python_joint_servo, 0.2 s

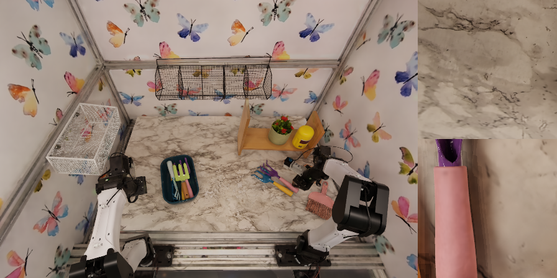R joints -17 93 56 -44 -12 -63, 293 -357 51, 18 17 -97, 71 -70 1, 43. L joints 14 61 48 -55 1 0, 226 358 140, 37 9 -92, 23 -97 0, 59. Camera -108 55 894, 62 0 -79, 0 -100 -1
right.servo_j([-0.299, 1.631, 0.969, -0.771, -0.208, -1.094])
right.gripper.move(0.043)
left.servo_j([0.248, 1.064, 0.845, -0.955, 0.016, 0.003])
left.gripper.move(0.059)

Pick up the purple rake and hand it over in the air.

right.servo_j([-0.293, 1.632, 0.945, -0.768, -0.208, -1.105])
right.gripper.move(0.042)
left.gripper.move(0.060)
